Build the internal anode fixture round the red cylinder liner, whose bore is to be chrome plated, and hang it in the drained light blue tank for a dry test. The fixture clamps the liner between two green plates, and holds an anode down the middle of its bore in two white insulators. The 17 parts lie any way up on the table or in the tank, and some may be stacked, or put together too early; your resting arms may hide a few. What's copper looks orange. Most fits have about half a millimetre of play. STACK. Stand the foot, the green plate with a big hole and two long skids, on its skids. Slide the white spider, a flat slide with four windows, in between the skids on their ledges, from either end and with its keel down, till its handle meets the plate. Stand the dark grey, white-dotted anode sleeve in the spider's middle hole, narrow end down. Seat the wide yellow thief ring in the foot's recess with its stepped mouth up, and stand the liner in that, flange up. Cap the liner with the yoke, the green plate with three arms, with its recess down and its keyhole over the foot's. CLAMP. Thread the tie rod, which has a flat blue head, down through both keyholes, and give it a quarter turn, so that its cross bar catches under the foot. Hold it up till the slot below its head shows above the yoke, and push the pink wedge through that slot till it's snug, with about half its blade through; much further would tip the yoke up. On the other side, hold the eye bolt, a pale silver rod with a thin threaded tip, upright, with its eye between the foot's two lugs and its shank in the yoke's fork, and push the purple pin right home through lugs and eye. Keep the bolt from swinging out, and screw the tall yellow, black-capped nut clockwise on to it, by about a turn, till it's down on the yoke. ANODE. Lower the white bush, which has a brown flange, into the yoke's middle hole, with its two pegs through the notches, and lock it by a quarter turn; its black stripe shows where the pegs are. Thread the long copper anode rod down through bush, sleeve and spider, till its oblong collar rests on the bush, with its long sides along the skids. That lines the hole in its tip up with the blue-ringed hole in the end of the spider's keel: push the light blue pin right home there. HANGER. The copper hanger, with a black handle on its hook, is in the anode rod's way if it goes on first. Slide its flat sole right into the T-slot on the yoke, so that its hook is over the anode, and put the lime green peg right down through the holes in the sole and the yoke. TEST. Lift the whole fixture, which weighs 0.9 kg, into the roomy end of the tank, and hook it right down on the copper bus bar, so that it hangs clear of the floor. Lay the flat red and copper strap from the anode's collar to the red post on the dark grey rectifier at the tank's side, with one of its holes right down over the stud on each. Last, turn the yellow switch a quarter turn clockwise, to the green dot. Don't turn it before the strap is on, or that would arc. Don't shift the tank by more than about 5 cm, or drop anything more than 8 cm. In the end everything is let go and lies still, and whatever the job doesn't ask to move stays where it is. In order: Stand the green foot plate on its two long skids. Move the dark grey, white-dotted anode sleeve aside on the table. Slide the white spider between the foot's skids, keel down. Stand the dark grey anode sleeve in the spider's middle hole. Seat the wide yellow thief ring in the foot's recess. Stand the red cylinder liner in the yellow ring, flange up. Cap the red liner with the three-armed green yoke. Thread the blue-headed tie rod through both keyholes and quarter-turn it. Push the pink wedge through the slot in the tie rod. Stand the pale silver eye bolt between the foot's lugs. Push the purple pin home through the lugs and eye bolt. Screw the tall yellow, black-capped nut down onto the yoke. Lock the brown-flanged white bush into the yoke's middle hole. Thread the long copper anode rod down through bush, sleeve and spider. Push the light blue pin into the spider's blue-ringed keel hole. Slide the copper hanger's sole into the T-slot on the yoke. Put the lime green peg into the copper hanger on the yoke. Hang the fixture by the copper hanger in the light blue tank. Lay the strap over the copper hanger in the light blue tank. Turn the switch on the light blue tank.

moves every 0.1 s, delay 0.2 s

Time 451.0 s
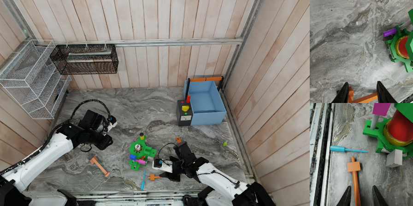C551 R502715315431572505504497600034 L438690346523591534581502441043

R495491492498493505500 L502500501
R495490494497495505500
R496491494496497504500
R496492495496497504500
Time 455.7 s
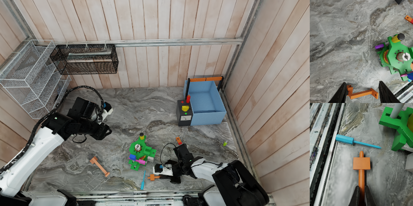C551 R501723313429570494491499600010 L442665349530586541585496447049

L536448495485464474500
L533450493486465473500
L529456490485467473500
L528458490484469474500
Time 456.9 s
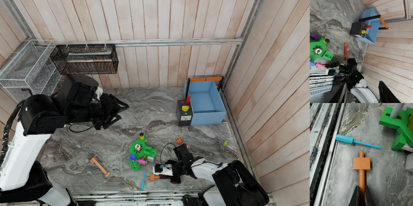C551 R501723313429570494491499600010 L472619337556568548559427535049

L510517505497494496500
L509512505500497496500
L509502504502499495500
L510494504503500495500
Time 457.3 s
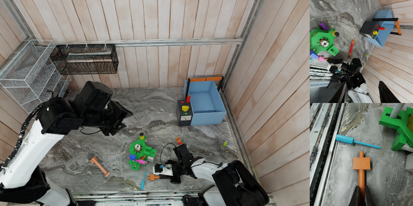C551 R501723313429570494491499600010 L473631338549576543555435552049

L509490504504500495500
L508491503503500496500
L507492502503500496500
L507492502503500496500
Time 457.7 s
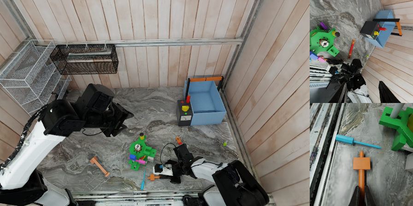C551 R501723313429570494491499600010 L474632338550575543554434553049

L506493502502500497500
L504495501
L502497500
L501497500
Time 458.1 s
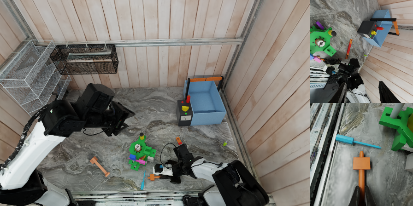C551 R501723313429570494491499600010 L475631338551573544552432552049

L501498501
L500498501
hold
hold
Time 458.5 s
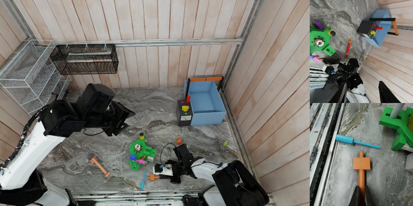C551 R501723313429570494491499600010 L475630338552573545552432551049

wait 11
R500498500
R500495500
R500493500
R500490500
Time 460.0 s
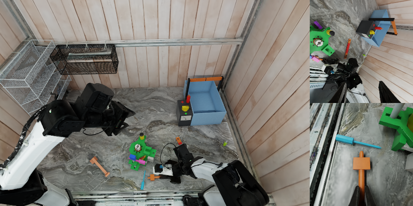C551 R501723313429570494491499600010 L475630338552572545552431551049

R500489501
R499488502
R498487504
R498487505
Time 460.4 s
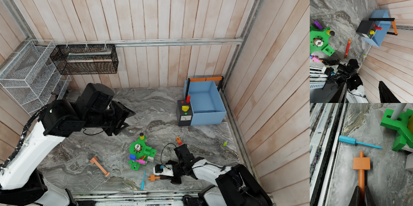C551 R502722312429570494491500600010 L475630339552573545552431551049

R498486505
R499485505
R499483506
R499482507
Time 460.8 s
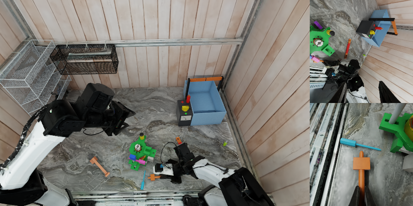C551 R502719312429570494491500600010 L475630339552573545552431551049

R500480507
R500478507
R501476506
R502476505
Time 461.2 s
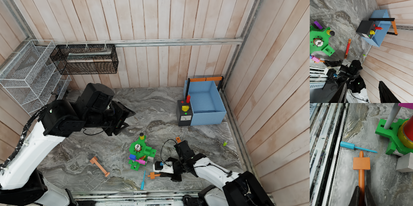C551 R502715313429570494492500600010 L475630339552573545552431551049

R502476503
R502476502
R502475501
R503474501
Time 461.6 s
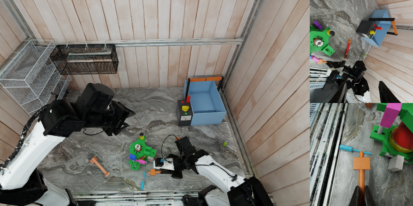C551 R503709315429571495492499600010 L475630339552573545552431551049

R503473500
R502472499500499501492
R502469499502499501492
R503466500503499502492
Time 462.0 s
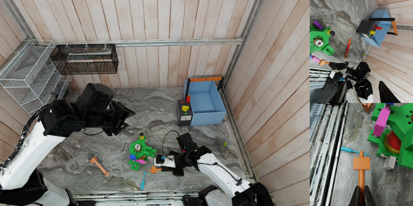C551 R504704316430571496492498600010 L475630338552573545552431551049

R502461507510501502492
R500457514517503503492
R498463517519503503492
R496470519518504502492
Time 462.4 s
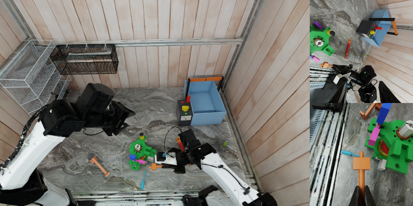C551 R504694317428570501493492599010 L475630338552573545552431551049

R494477521517505502492
R492478523517505503492
R491474526519506505492
R490473527520507506492
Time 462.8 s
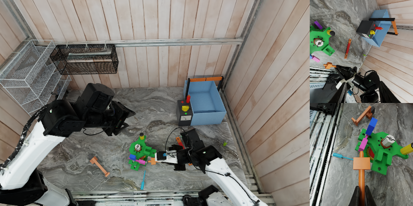C551 R503687321427567513495476597010 L475630338552573545552431551049

R489469527522508508492
R489466527523509510492
R488457528525510513492
R487448529527511516492
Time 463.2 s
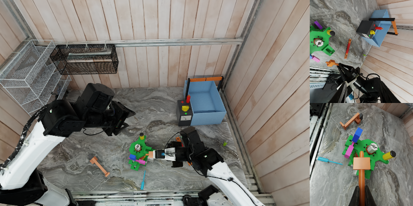C551 R501682326424559527500459591010 L475630338552573545552431551049

R488440527528512520492
R490435524528512522492
R493435520526512523492
R496435516524511522492
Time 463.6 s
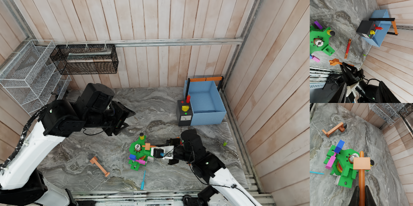C551 R497672331420543543512442580010 L475630338552573545552431551049

R498438513521510521492
R500441510518509521492
R501446508516507519492
R502451506514506518492
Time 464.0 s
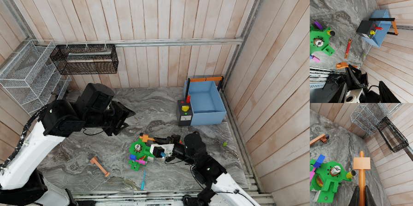C551 R495660333418521554527431568010 L475630338552573545552431551049

R502455504513506516492
R502457503512505516492
R502460503511505515492
R503461504510505514492
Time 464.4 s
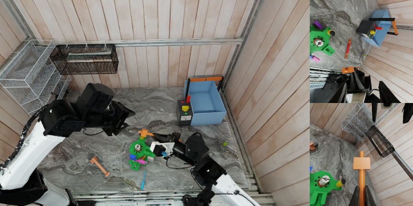C551 R494653334418508557536429561010 L475630338552573545552431551049

R502463503509504514492
R502465504509504513492
R501467504508504512492
R500468504508504512492
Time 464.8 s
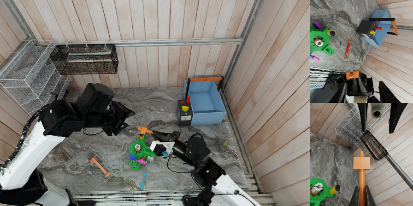C551 R494648334419499558541429557010 L475630338552573545552431551049

R499470505507504511492
R499471506507504511492
R499471507507504511492
R498471507507504511492
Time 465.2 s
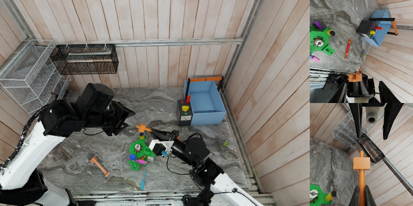C551 R493646335419494559544429555010 L475630338552573545552431551049

R497472507507504511492
R497471507507504511492
R496472508507504511492
R496472509506503510492
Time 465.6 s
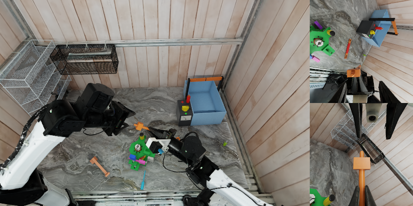C551 R490646337419493559545429554010 L475630338552573545552431551049

R495473509506503510492
R494472509507503510492
R497468506507503511492
R501465503508503511492
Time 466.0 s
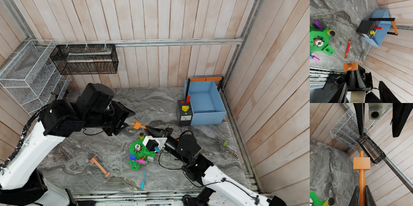C551 R487649340420494559545430555010 L475630338552573545552431551049

R504462502508504511492
R504463501508503511492
R504465501507503510492
R504466501507503510492
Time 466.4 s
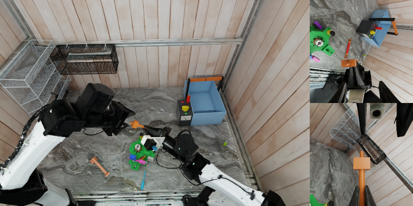C551 R485649341420493559546430554010 L475630338552573545552431551049

R504469501506503509492
R503475500505502507492
R503485500503501504492
R501495500
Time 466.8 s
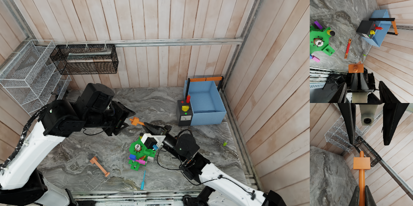C551 R486643341422486560551430550010 L475630338552573545552431551049

R501500500
hold
hold
hold
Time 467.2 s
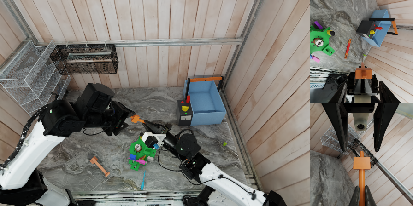C551 R486640341422482561554431548010 L475630338552573545552431551049

hold
R500502499
R499502499
R499502499
R499503500
R499503500
R499503500
R499503500
R500503500
R500502500
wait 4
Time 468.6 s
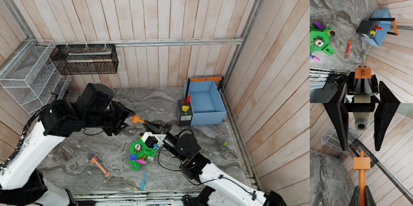C551 R486640341422483561553431549010 L475630338552573545552431551049

hold
L504505503
L508511506501500500500
L511515509
L512516511
L512510511
L513509512502499498500
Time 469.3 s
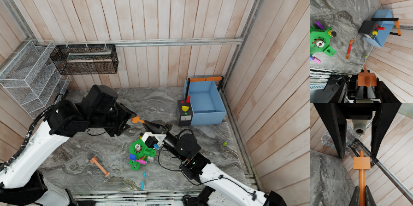C551 R486640341422483561553431549010 L477634340551574544553433552049

L512508511502499498500
L510507510
L507506508
L505504506
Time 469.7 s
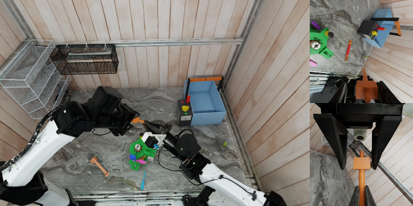C551 R486640341422483561553431549010 L479637342551573544552432551049

L504503505
L503504504
L503504504
L503504504
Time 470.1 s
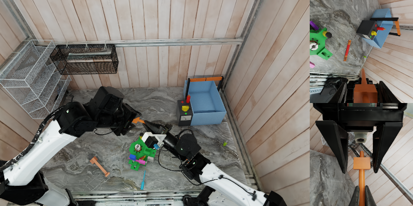C551 R486640341422483561553431549010 L480637342552573545552432551049

L502502503
L501501503
hold
hold
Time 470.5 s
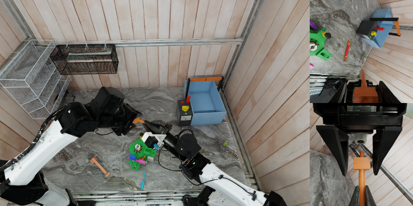C551 R486640341422483561553431549010 L481638343552573545552431551049

hold
hold
L500501500500500500460
L500500499500500500460
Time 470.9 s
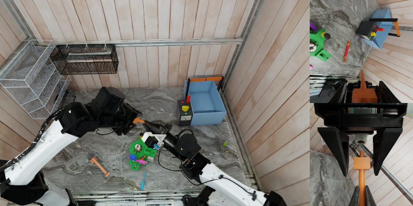C551 R486640341422483561553431549010 L481638344552572546551431551049

L500500499500500500470
L499500499500500500473
L499500499500500500473
L499500499500500500473
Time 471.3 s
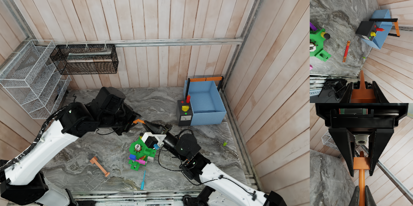C551 R486640341422483560553431549010 L481638344552572546551431551027

hold
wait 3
R500499500500500501515
R500499500500500501515
R500499500500500501512
